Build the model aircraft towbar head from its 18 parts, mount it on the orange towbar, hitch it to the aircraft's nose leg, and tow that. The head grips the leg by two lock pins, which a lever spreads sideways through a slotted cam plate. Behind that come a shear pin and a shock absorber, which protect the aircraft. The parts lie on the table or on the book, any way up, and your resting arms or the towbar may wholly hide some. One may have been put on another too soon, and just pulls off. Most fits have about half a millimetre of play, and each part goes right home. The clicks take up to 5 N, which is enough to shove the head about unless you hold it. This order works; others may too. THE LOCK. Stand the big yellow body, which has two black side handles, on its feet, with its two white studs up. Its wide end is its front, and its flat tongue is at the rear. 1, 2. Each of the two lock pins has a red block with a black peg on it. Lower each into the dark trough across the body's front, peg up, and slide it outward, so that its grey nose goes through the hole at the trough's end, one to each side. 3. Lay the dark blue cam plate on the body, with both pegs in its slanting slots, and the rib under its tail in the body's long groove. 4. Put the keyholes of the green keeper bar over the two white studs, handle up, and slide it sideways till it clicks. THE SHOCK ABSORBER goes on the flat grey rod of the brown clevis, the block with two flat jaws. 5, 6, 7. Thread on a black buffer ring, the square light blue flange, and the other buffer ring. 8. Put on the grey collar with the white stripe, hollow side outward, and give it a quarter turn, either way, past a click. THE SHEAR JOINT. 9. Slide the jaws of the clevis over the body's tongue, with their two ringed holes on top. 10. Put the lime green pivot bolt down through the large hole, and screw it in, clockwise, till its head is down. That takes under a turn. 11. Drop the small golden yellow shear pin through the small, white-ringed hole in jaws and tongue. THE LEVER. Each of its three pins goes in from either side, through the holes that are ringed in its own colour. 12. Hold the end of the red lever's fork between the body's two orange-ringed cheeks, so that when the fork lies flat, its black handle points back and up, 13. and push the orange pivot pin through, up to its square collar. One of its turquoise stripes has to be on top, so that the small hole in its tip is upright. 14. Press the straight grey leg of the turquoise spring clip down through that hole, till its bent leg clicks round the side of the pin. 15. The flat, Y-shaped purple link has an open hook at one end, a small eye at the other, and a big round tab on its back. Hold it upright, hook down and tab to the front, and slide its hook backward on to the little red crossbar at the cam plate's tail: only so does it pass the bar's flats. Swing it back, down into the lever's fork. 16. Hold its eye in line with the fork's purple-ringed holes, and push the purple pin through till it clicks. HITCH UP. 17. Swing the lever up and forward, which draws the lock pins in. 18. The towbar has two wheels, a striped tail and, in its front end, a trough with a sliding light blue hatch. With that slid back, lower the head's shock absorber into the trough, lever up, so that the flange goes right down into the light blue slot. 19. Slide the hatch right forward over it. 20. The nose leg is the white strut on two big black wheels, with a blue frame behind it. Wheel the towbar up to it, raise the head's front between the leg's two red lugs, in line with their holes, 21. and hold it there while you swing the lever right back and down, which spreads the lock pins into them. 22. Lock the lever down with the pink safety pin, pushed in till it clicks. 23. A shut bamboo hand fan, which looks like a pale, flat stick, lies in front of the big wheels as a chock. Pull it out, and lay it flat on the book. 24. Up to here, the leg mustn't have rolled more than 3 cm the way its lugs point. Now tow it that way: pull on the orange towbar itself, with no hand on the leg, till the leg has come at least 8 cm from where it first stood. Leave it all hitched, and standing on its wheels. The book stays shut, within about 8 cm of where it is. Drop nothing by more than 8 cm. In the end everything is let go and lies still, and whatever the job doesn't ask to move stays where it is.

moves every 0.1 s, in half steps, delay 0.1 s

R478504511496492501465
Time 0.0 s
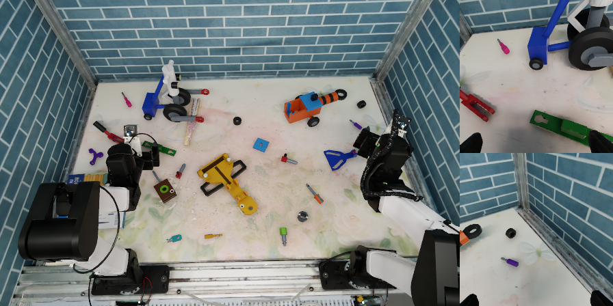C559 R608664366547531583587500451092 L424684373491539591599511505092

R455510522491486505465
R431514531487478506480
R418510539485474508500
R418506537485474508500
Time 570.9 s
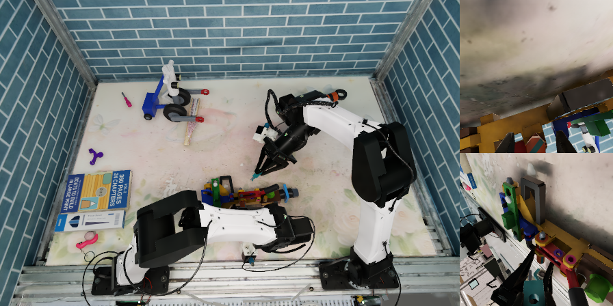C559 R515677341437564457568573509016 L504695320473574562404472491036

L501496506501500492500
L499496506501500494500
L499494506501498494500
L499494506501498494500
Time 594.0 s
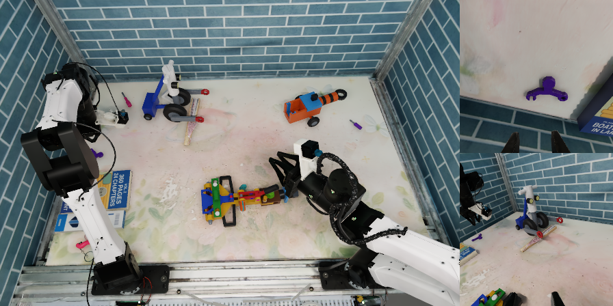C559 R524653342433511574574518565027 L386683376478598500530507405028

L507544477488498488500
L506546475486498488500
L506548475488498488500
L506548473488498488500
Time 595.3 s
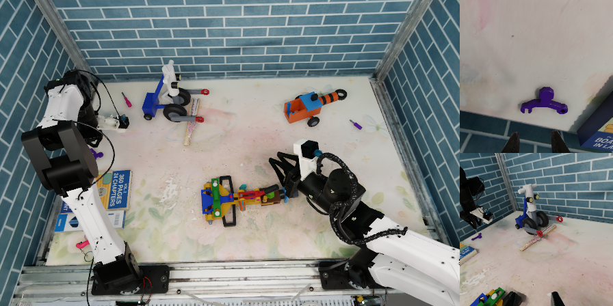C559 R524653342433511574574518565027 L386690374482598496533503406028

L508508485493502495500
L505500491
L501496496
hold
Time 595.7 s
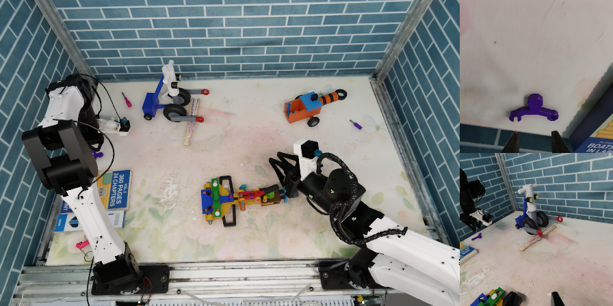C559 R524653342433511574574518565027 L387691372484599494532499405028

L498496502
L497496504
L497496504
L497496504
L497496504
L497496504
L497498504
L497496504
L497496504
L499498504
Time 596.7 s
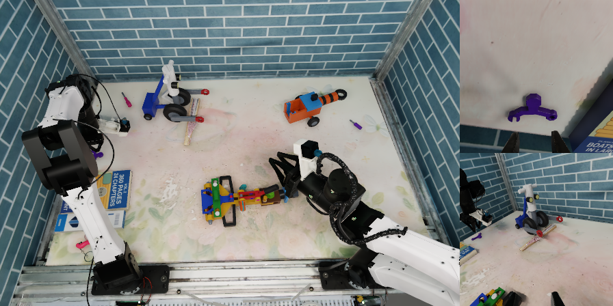C559 R524653342433511574574518565027 L386691373484599494532499405028

hold
hold
hold
L498520500500500500511
L496534497500500500511
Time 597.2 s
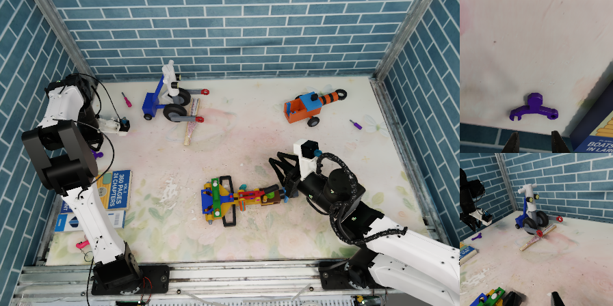C559 R524653342433511574574518565027 L386691373484599494532500405033

L494546497500500500507
L497546495
L496542499
L496538501
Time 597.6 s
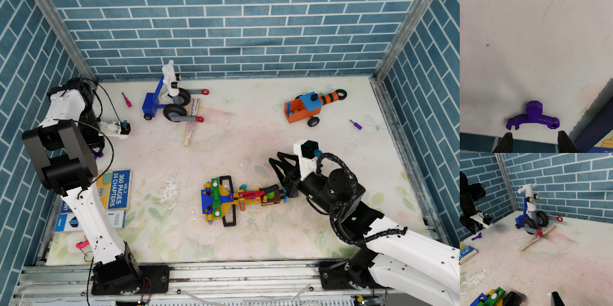C559 R524653342433511574574518565027 L386696373484599495532500405039

L496536499
L498530498
L499530496
L499530494
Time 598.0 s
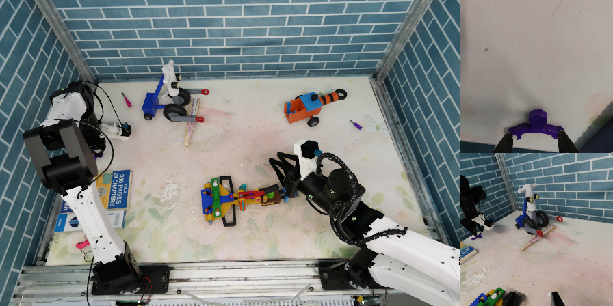C559 R524653342433511574574518565027 L385698373483599495532501405039

L499534494
L499534494
L499528494
L501522494
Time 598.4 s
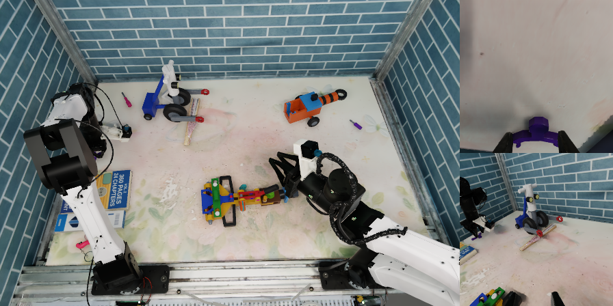C559 R524653342433511574574518565027 L385700373483599495532501405039

L501518494
L501516492
L503516492
L501514492
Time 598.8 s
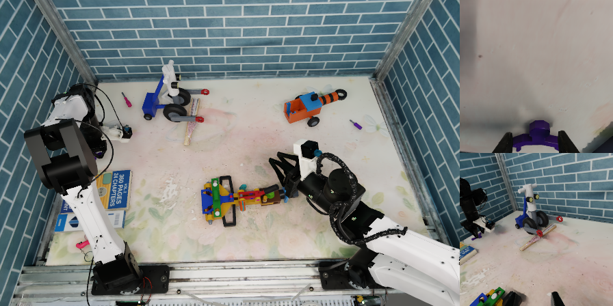C559 R524653342433511574574518565027 L385701373484599495532500405039

L501510496
L500504498
hold
L500500500500500500467
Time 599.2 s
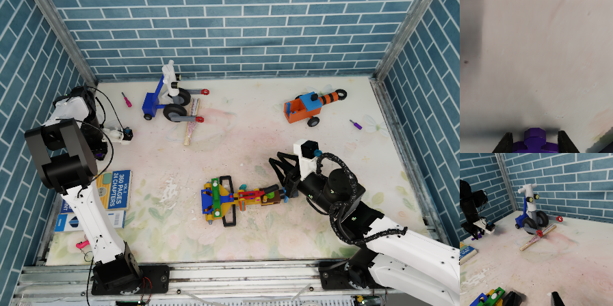C559 R524653342433511574574518565027 L385703372484599494532500405039

L500500500500500500467
L500500500500500500483
L500500500500500500491
L500500500500500500491
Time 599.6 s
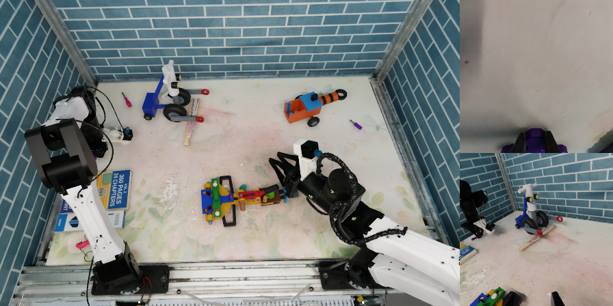C559 R524653342433511574574518565027 L385703372484599494532500405017

L500500500500500500491
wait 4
L512482486
L525464469
L544448458508492499490
R502500500 L563430456516486500490
L549432481520486501490
L551438511528482502490
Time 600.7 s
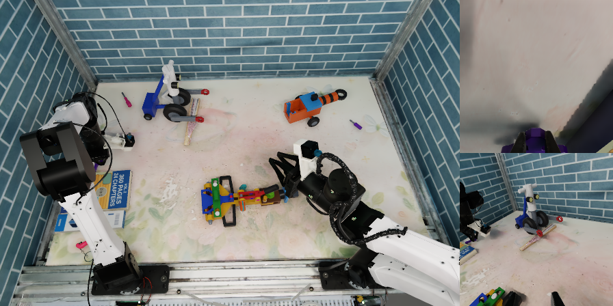C559 R524654342433511573574518565027 L392697363484599495536501407017

L551452525533476499490
R500498500 L561468525533470497490
R498498498 L568466534539466493490
L570464548546462492490
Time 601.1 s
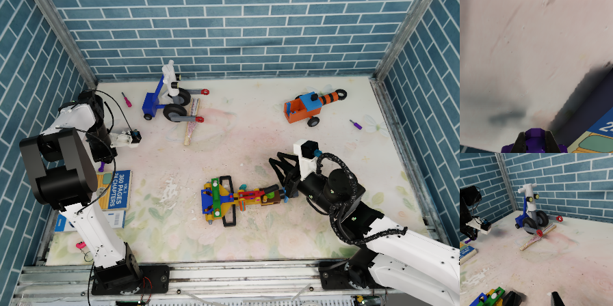C559 R524654342433511573574518565027 L399696364485599501545508411017

L573464555548458489490
L574464561549456485490
L578464563549456481490
L580462562549456479490
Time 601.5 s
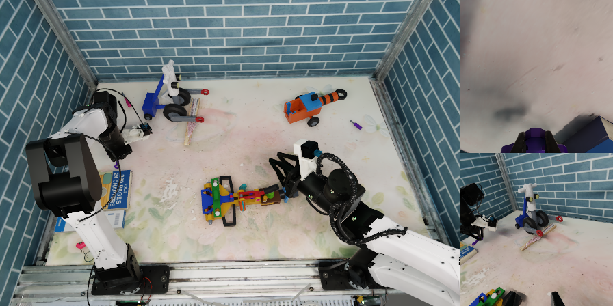C559 R524654342433511573574518565027 L409696368488598515561519423017

L580460560550456475490
L585454558551456471490
L585452558549458468490
L587448557547458464490
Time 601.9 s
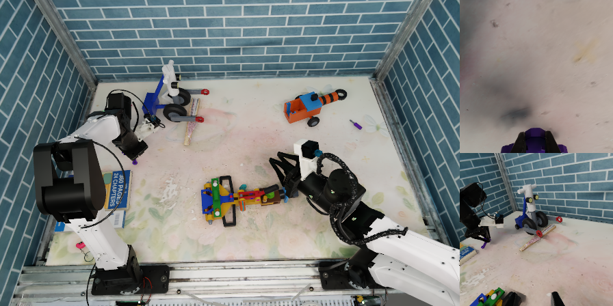C559 R524653342433511574574518564027 L421696372494596528576523440017

L589446555546460462490
L590444547544460458490
L591440545545462456490
L591438539541464453490
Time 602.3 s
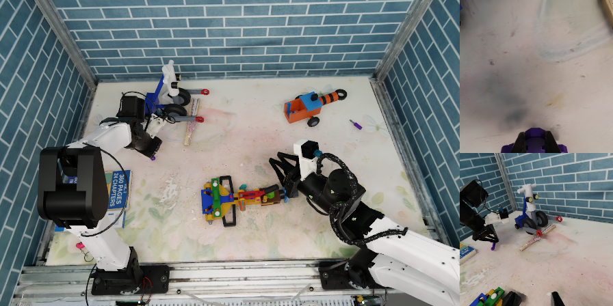C559 R524654342433511574574518564027 L434695375502591540589517457017

L593434539541466451490
L594432535538468447490
L595430531536470444490
L595426526534470442490
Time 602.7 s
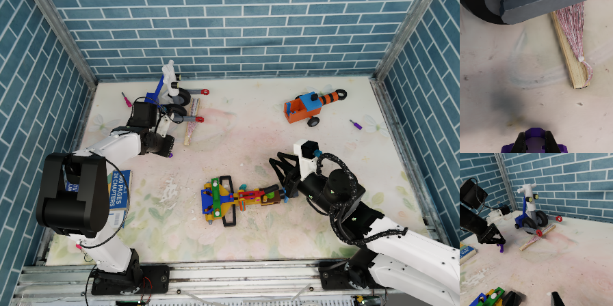C559 R524654342433511574574518564027 L447692376514584552597499474017

L596422522532472442490
L595420515531474440490
L593418513529476439490
L592418509525478437490
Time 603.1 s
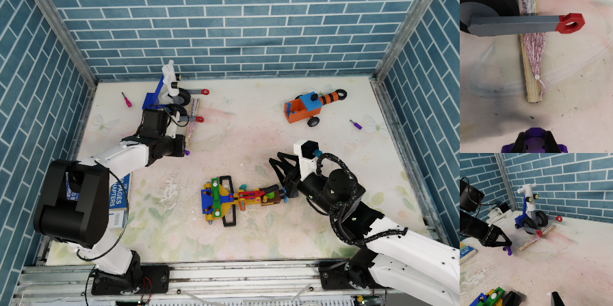C559 R524654342433511574574518564027 L458689375525577558597480485017

L592416505523480437490
L591412501519482434490
L590412494517484434490
L588410490515486433490
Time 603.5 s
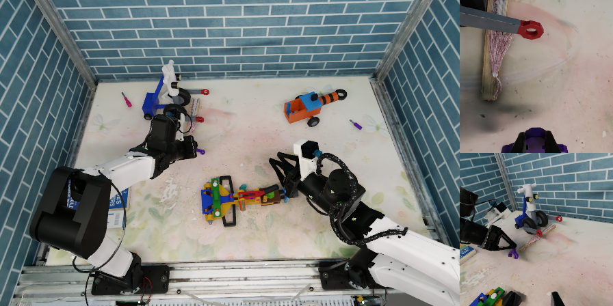C559 R524654342433511574574518564027 L470686372538568563590457493017

L587410484513488433490
L584408479511492433490
L580406475510492431490
L577404470508494430490
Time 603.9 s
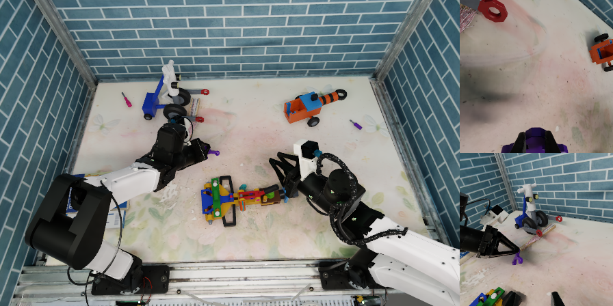C559 R524654342433511574574518564027 L482681365552557564574432501017

L577404466504496432490
L574402464502498432490
L572402462500500431490
L567404457497502433490
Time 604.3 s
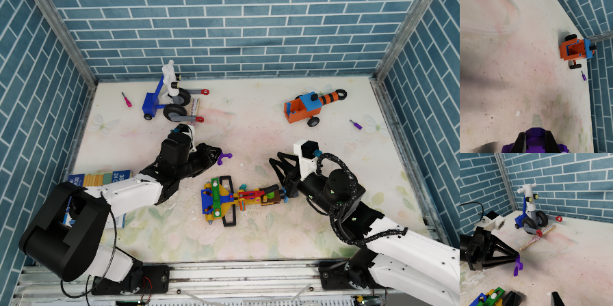C559 R524654342433511574574518564027 L490677359563548562556417507017

L567404453495504433490
L567402455493506432490
L569402455493508434490
L571402468493508438490
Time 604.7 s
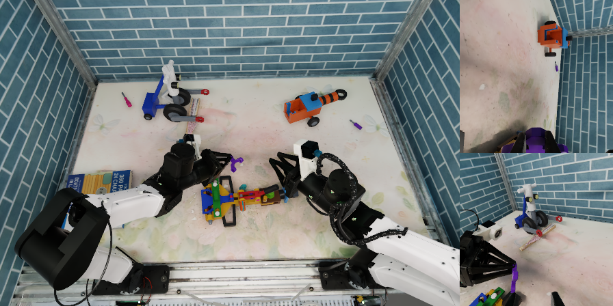C559 R524654342433511574574518564027 L500671350575535556532407516017

L570406477494510443490
L564414487495508451490
L549428493497506461490
L546428504504504468490
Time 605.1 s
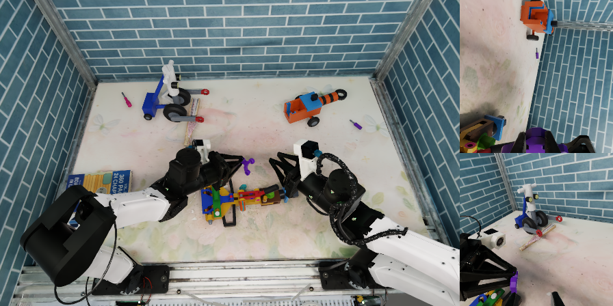C559 R524654342433511574574518564027 L506669347581528552517405525017

L542426514510504473490
L542430518513504478490
L538434515513504480490
L535436511513504482490
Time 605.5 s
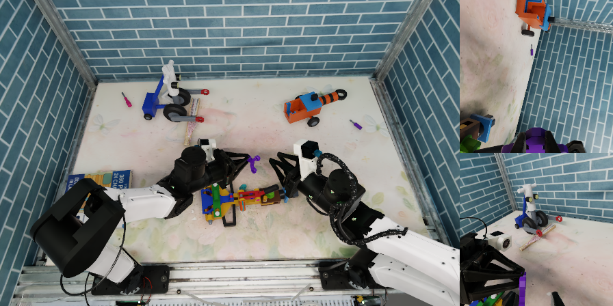C559 R524654342433511574574518564027 L510668349582526551514404526017

L535438511513504482490
L535440511513502482490
L533440511515502482490
L525442508514502484490
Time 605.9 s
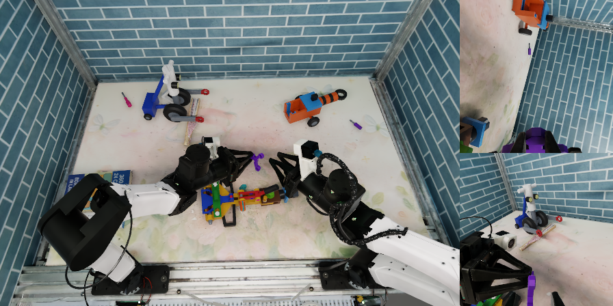C559 R524654342433511574574518564027 L512668350583525550513404527017

L519438509514502484490
L517438508514500484490
L517438506514500484490
L517440506514502486490
